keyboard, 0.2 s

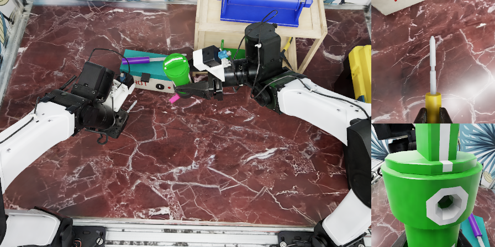R -6 606 377, -99 16 -2, -5 -19 98, 40. L -168 756 343, 19 93 32, 87 0 -50, 15. Camera 822, 1 91 41, 100 -1 0

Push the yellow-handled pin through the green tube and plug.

R> x40 L> d1 r9 s2 e2 x15
